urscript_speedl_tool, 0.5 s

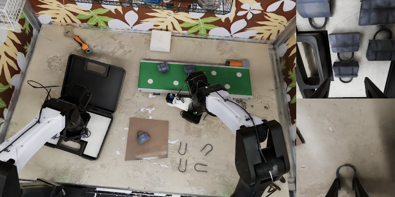R 175 861 272, -13 99 4, 41 2 91, 26. L -247 822 199, -9 100 2, 33 1 95, 55. Camera 875, 1 93 37, 100 -1 0

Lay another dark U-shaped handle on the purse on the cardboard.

speedl(in_tool([0.032, -0.030, -0.058, -0.03, -0.03, 0.12]), a=5) # right
rq_move(205) # right
speedl(in_tool([0.000, 0.000, 0.000, 0.00, 0.00, 0.00]), a=5) # left
rq_move(110) # left
